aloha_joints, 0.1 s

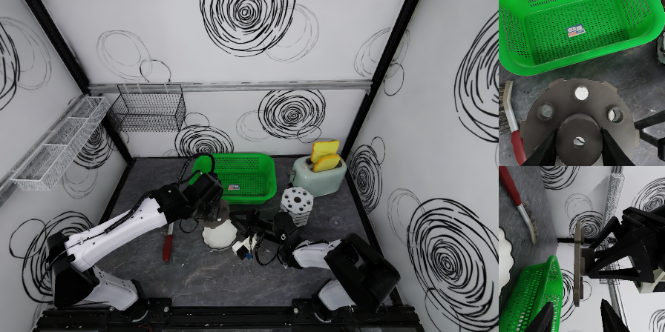R joints 38 81 20 60 -30 -90, 240 -8 187, 37 93 -2, 1 2 100, 47. L joints -50 83 78 -57 -17 -29, 265 72 211, 51 -14 -85, -28 -96 0, 43. Camera -148 -69 882, 67 1 -74, 0 -100 -1
[-0.876, 1.456, 1.369, -1.002, -0.300, -0.507, 0.47, 0.658, 1.420, 0.351, 1.052, -0.520, -1.570, 0.52]

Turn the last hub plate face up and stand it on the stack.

[-0.875, 1.461, 1.375, -1.004, -0.296, -0.506, 0.00, 0.686, 1.472, 0.380, 1.080, -0.478, -1.560, 0.52]
